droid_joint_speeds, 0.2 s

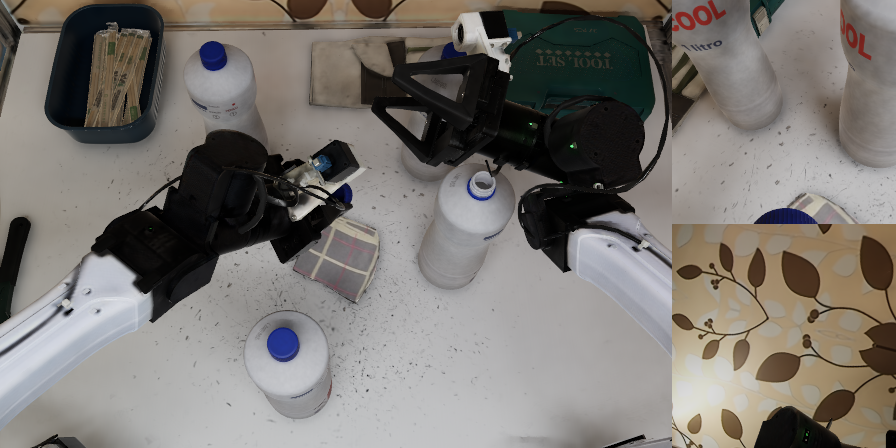R joints 17 91 56 60 -57 102, 348 -54 365, 22 95 24, 22 19 -96, 76. L joints -38 82 61 -14 15 22, 315 6 215, 46 -69 -55, -88 -45 -17, 29. Camera -1 -2 854, 40 1 -92, 0 -100 -1

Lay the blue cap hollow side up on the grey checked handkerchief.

[0.00, 0.00, 0.00, 0.00, 0.00, 0.00, 0.16, -0.02, 0.36, 0.23, -0.40, -0.11, 0.04, 0.85]
